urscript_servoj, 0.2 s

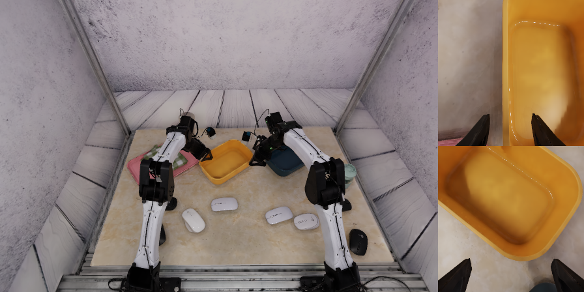R joints 16 138 127 -61 -28 -54, 501 -85 96, 16 51 -84, 96 -28 1, 86. L joints -9 144 129 -55 30 36, 538 126 60, 21 -55 -81, -80 -57 18, 45. Camera -131 65 885, 66 1 -75, 0 -100 -1
servoj([0.2877, 2.4006, 2.2165, -1.0607, -0.4866, -0.9346]) # right
rq_move(0) # right
servoj([-0.1647, 2.5135, 2.2545, -0.9647, 0.5244, 0.6252]) # left
rq_move(121) # left

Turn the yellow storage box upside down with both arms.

servoj([-0.1585, 2.4739, 2.3012, -1.0287, 0.5367, 0.6504]) # left
rq_move(118) # left
